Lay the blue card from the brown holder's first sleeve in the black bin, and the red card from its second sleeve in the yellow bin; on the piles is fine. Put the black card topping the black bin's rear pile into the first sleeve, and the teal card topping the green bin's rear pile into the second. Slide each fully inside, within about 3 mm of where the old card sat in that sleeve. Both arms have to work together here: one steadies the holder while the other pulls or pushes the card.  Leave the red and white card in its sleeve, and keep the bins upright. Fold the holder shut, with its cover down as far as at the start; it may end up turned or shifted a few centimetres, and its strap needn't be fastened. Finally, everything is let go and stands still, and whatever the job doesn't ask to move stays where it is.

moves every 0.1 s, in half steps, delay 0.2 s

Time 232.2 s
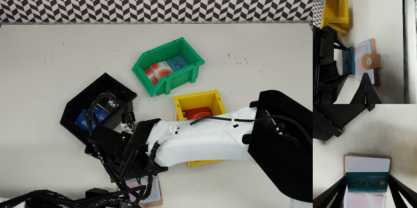C554 R480676328492591540597498523085 L476677305550564558505565424000

R495500495 L494508499
R495500495 L493508498
R495500497 L493508498
R496500499 L493508498
L494508499
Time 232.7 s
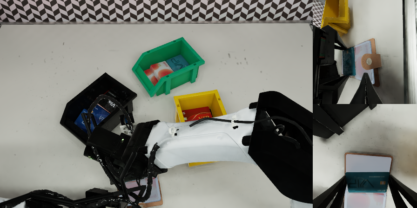C554 R480676327492591540597498524085 L476677305550564558505565424000

L494508499
R498500499 L493508498
R499502496498502500500 L493508498
R499502496 L493508498
R499502494496502501500 L493508498
R498502492 L494508499
R500502490494500501500 L493508498
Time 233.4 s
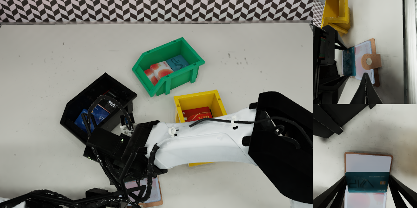C554 R480676327492591540597498523085 L476677305550564558505565424000

R500504490494500499500 L493508498
R500504490492500500500 L494508499
R498504490492502500500 L493508498
R497504488490502500500 L493508498
R497506488490502500500 L493508498
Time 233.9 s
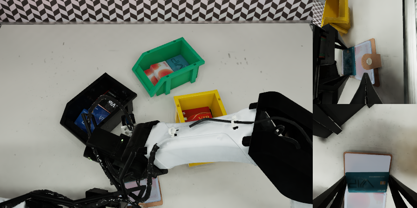C554 R480676327493592539598498521085 L476677305550564558505565424000

R497508486490502500500 L494510499
R497508486488502501500 L493510498499500506500
R497510486488502501500 L493510498499500506500
R497510486486502501500 L494510499
R494512485486502501500 L494508499
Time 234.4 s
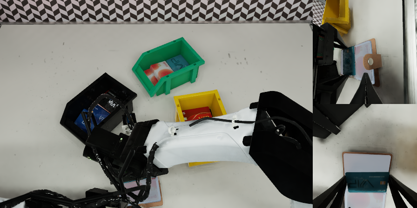C554 R481676326494592539598498519085 L476677305550564558505565424000

R494512485486502501500 L494508499
R494512485488500501500 L494508499
R493510487488500503500 L494510499501500506500
R493510489490500502500 L494510499501500506500
R493510489490498502500 L494508499
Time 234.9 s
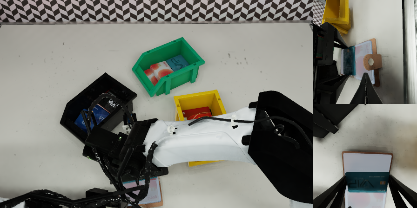C554 R481676326495593537598498518085 L476676305551564558505565424000

R493510489490498502500 L494506499
R493508489492498502500 L494508499
R494508493494500501500 L494508499
R497506495 L494508499
R497504495 L494506499
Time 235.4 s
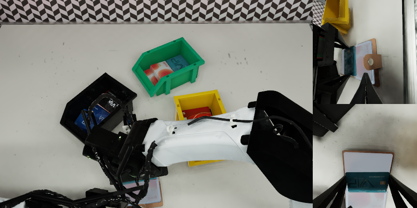C554 R481677325495593535598498517085 L476677305550564558505565424000

R497502497 L492506500
L492506500
L492508500
L492508500
R498502499498500499500 L492508502
L492508502
R498502499496502499500 L492508502
L494508499
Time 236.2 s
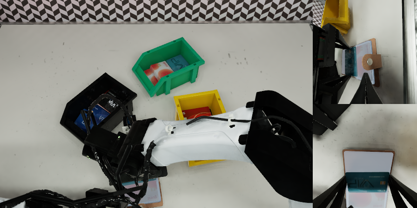C554 R481677325495594534599499517085 L476677305550564558505565424000

L494508499
L494508499
R500502498496504501500 L494508499
L494506499
R501502496496504499500 L494506499
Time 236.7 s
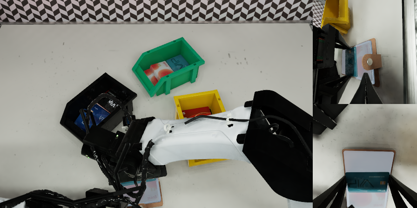C554 R480677325496595532599499516085 L476677305550564558505565424000

R501502496 L492506502
R501502496496504499500 L492508502
R501502498 L492508502
L494508499
L492508500
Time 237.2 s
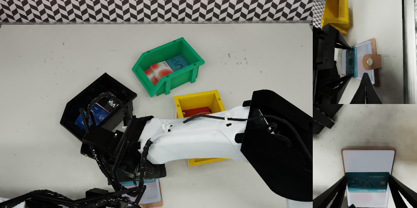C554 R480677324497595530599499514085 L476677305550564558505565424000

L492508500
L492508500
L492508500
L492508500
L492508502
R501500498 L492508502
R503500495 L492508502
R505500495 L494508499
R504500493 L494508499
R506500490 L492508500
R508500490 L492506500
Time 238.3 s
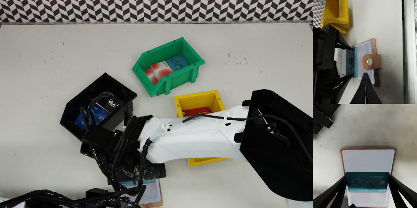C554 R480678324497596529599499513085 L476677305550564558505565424000

R507500488498500499500 L492506500
R507500486 L492508500
R506500484 L492508502
R506500482 L492508502
R506500482 L492508502
R506500484 L494508499
R506500484 L494508499
R506500482 L494508499
R506500484 L494506499
R504500485 L494508499
R504500485 L494506501
R504500485 L492506502
R503500489 L494506501
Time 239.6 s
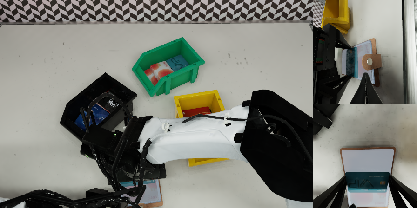C554 R481678324497596529599499512085 L476677305550564558505565424000

R502500493 L494508499
R501500496 L494508499
R502502500498500500500 L494506499
L492506502
L492506502
R502502500498500500514 L492508500
R502502500498500500511 L494508499
R502502500500498498508 L494508499
R507498511505500497500 L492508502
R507498513505500497500 L494506501
R507498513505500497500 L494506501
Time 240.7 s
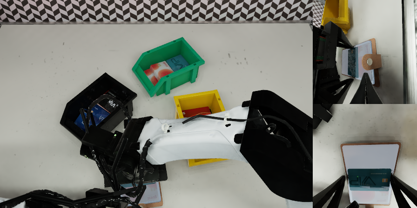C554 R480678322496597526599501512093 L476677305550564558505565424000

R507498513505500497500 L494508499
R505498513505500497500 L494506499
R505498513505500497500 L494506499
R505498511505500497500 L492506500
R504498509 L492508502
R503500505 L492508502
L492508500
L494508499
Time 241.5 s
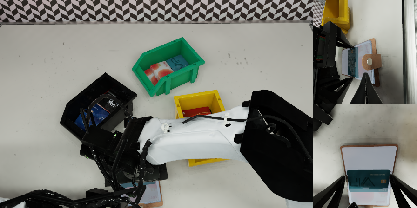C554 R480678323496596528599500512093 L476677305550564558505565424000

L492508500
L492508502
R500498500 L494498499
R502494500 L494492499
R502490500 L494484499
R502488500 L494478501
R500480498 L498472500
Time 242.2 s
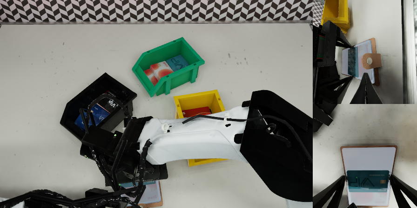C554 R480678323497596528599500513094 L475677305550565557504565424000

R500474498 L504468499
R497466497 L512460497503496495500
R497462497 L516454496504496491500
R496464493497502505460 L526454496504494485500
R498466490491502504460 L535456493505494480500
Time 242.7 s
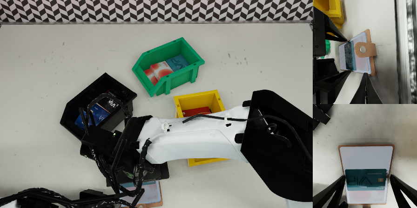C554 R481677322499596527599497513094 L471678303544571555496563422000

R497466486487502505460 L539458493507492478500
R495468481483502504460 L544458494508492475500
R496472476481502505460 L547456497510490473500
R498476476478502503474 L545458497508490473500
R498484476478502503492 L547462497506490474500
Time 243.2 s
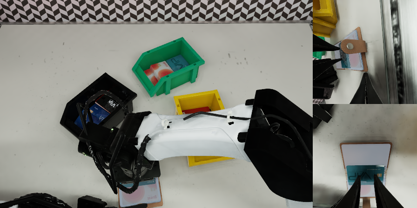C554 R481675321500597524599497513018 L469679300543573554492562422000

R499490478480502503500 L547468497504492472500
R499496478480502503500 L547472497502492473500
R499502478480500503500 L545478497502494475500
R497504478480500501500 L541478498501496477500
R497506478482500500500 L536478497499496480500
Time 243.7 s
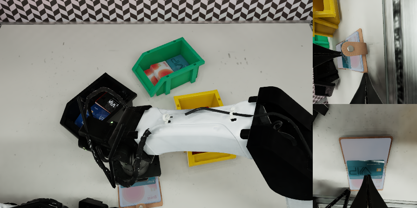C554 R482673319500599515599498512000 L471679300543570557495565424000

R497506480484500500500 L534478496499498480500
R498506484487500499500 L534478496499498480500
R499504486490500500500 L532478496499498480500
R497502488492500500500 L532478496500498482500
R498502490492500500500 L532478496500498482500
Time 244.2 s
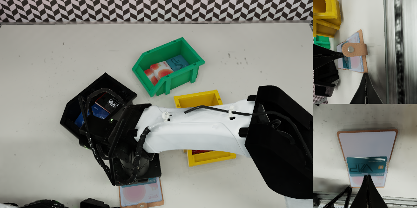C554 R482674317500599510599499512000 L471679300543569558496566425000

R498502490492500500500 L530478497500498482500
R498502492494500499500 L530478497500498482500
R499502494 L530478497500498482500
L532478496500498482500
L530478497500498482500
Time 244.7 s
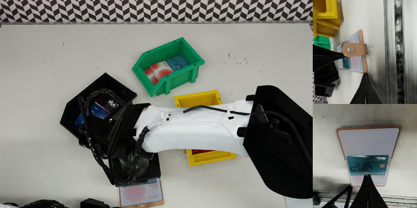C554 R482674316500600507599499512000 L471679300543569558497566425000

L528478497498498484500
L524480498499498486500
L520480499501498487500
L516482500502498489500
L513484503502498493500
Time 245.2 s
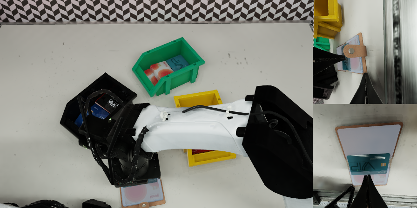C554 R482674316500600506599499512000 L473679299546568557499564423000

L507486504503496495500
L505488505
L501492506
L497496505
L495500505
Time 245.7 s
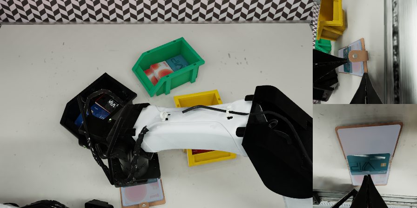C554 R482674316500600506599499512000 L476677298549567557502564423000

L497500503
hold
hold
hold
hold
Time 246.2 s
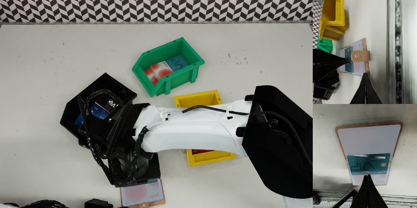C554 R482674316500600506599499512000 L476676299548566558503565424000

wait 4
R503502503500498500500 L504500501
R505502505500496500500 L509500504
R508504506500492500500 L514500505500498500500
R508506508500490502500 L517502504
R507508504500492502500 L515504504
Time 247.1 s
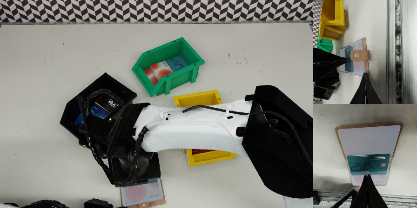C554 R482674316500600506599499513000 L476676299548566558503565424000

R507510502500494500500 L514504505
R506508499 L511506503
R504508499 L511508502
R506510499 L509510502
R506512499 L507512502
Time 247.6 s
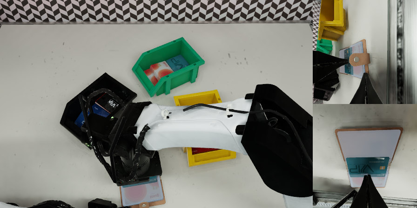C554 R482675317500600506599499516000 L477677299547566559503565424000

R508512498 L504514501
R508512498 L502518501
R508510498 L499516502
R508510498 L496514501
R508510498 L494512501
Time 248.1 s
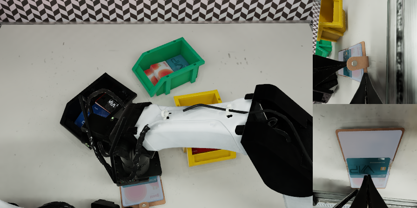C554 R482675317499600507599499517000 L479678299548565559504565424000

R508510498 L492514502
R506506499 L490514502
L490514502
L490512502
L492510502
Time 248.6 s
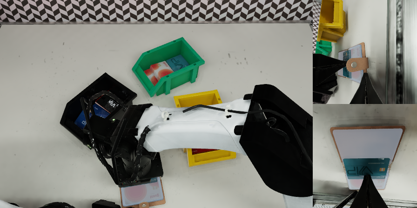C554 R483676317500600506599499517000 L479678299549565559504565424000

L492510502
L492510502
L492510500
L492510500
L491510498
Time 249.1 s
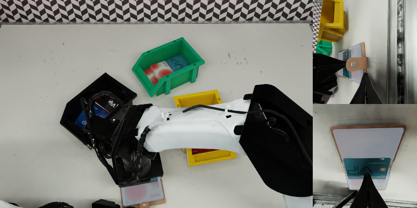C554 R483677317500600506599499517000 L479678300549564559505565425000

R500502498502500501500 L491510498
R500504498507500502500 L492510500
R500504498511500503500 L492510500
R499502502515502504500 L491510498
R499508502513500503500 L491510498
R499514502511502502500 L492510500
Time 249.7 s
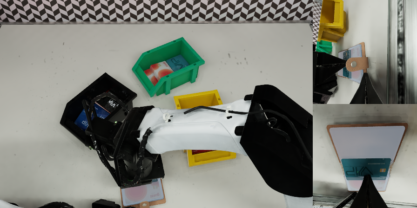C554 R483678317499600508598499517000 L479678300549564559505565425000

R499516502506502501500 L492510500
R499522502506502499500 L491510498
R500528502506502499500 L491510498
R500530502505502497500 L492510500
R500530502 L492510500
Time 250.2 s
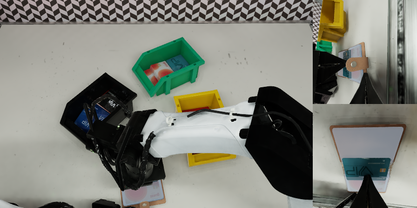C554 R483677317498599511598500518000 L479678300549564559505566425000

R500530502 L491510498
R500530502 L491510498
R500530502 L492510500
R500530502 L492510500
R500530502 L491510498
R500530502 L491510498
R500530502 L492510500
R507530496 L492510500
R513530493 L491510498
R515530486501504496500 L491510498
R516530480497504495500 L491510498
R514530480494504493500 L492510500
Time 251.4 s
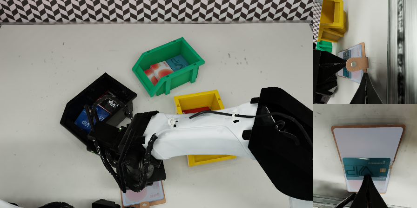C554 R483677317496599513598502518000 L479678300549564559505566425000

R517530475492502492500 L491510498
R517530469490502492500 L491510498
R519530467489502490500 L491510498
R520530462487502491500 L492510500
R522530456485502489500 L492510500
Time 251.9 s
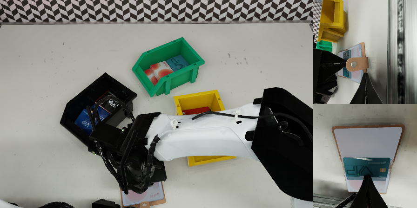C554 R483677317495599513598503518000 L479678300549564559505566425000

R522530456485502489500 L491510498
R522530456485500487500 L491510498
R522530456485500487500 L492510500
R523530457485500487500 L492510500
R523530457485500487500 L491510498
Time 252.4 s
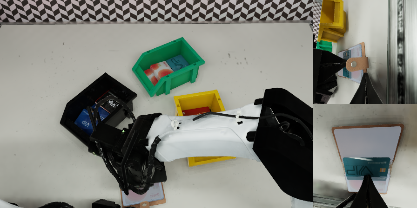C554 R483677317495599514599503517000 L479678300549564559505566425000

R523530457485500487500 L491510498
R523530457485500487500 L491510498
R523530457485498487500 L492510500
R523530457485498487500 L492510500
R523530451481498488500 L491510498
R526530444478498487500 L491510498
R527530440476498487500 L492510500
R527530434474498486500 L492510500
R530530429472498486500 L491510498
R531530425470498485500 L491510498
R530530427470498485500 L491510498
R531530431470498485500 L492510500
R529530433472498486500 L492510500
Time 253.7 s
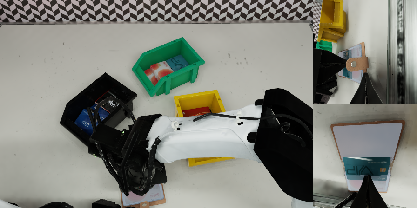C554 R483677316495599513599503516000 L479678300549564559505566425000

R530530435474498486500 L491510498
R528530438474498486500 L491510498
R529530440474498486500 L491510498
R529530440476498485500 L491510498
R529530440476498485500 L492510500
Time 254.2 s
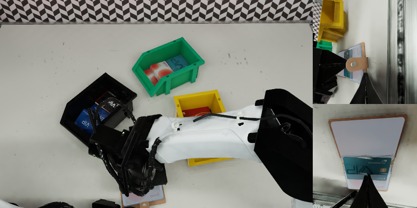C554 R484677315495599511599504516000 L479678300549564559505566425000

R530530435471498484500 L492510500
R532530428467496483500 L491510498
R533530424463496484500 L491510498
R534530420461496483500 L491510498
R534530418461496483500 L492510500
R536530417463496482500 L492510500
R536528419463498482500 L491510498
R537528425467498481500 L491510498
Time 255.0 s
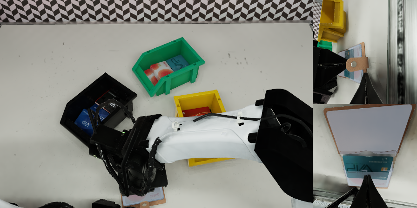C554 R484678312494600505599505516000 L479678300549564559505566425000

R538528429469498481500 L492510500
R536526436473498482500 L492510500
R536526436473498482500 L491510498
R534524438473498482500 L491510498
R534526438473498482500 L492510500
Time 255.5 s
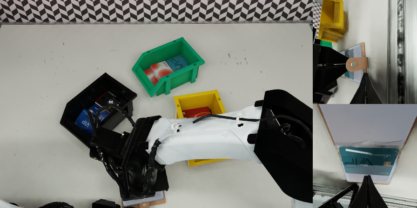C554 R484678309495600500598505516000 L479678300549564559505566425000

R534524438475498481500 L492510500
R534524438475498481500 L491510498
R534526438475498481500 L491510498
R534524438475498481500 L492510500
R534524438475498481500 L492510500
R528520452481498482500 L491510498
R519516467488500484500 L491510498
R511512479494500485500 L492510500
R502508493501500487500 L492510500
R503494495501500487500 L491510498
R501482498500500490500 L491510498
R502470500500500492500 L492510500
R500460502 L492510500
R497468515505500497500 L491510498
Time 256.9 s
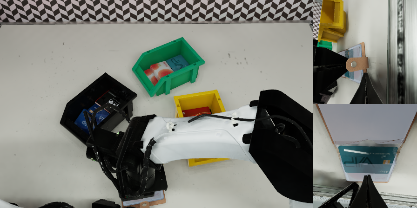C554 R484677308499600499599501517000 L479678300549564559505566425000

R496476528510500498500 L491510498
R496484534512500499500 L491510498
R494486536512500499500 L492510500
R493488532512500499500 L491510498
R492496527508500500500 L491510498
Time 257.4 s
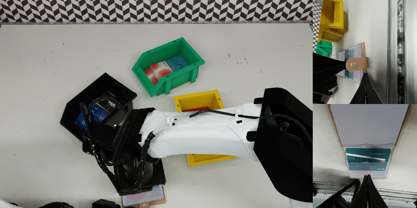C554 R484673311500600502599500517000 L479678300549564559505566425000

R492504518506498499500 L492510500
R492508516 L491510498
R489512515 L491510498
R487512515 L491510498
R487510515 L490510500
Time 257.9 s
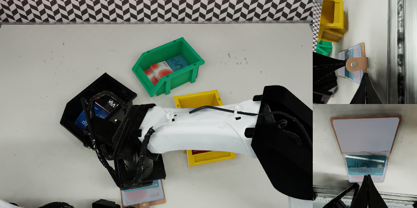C554 R484674314500600504599499517000 L479678300549564559505566425000

R489506513 L491510498
R490504511 L491510498
R492502508 L491510498
R494502508 L491510498
R494502508 L491510498
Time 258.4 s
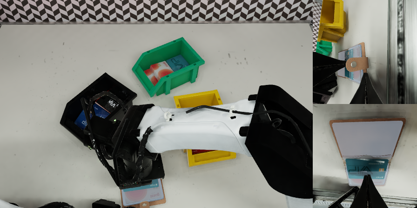C554 R483675315500600505599499517000 L479678300549564559505566425000

R494500508 L491510498
R495500505 L491510498
R493498506 L490510500
R495496503 L489510498
R497496503 L491510498
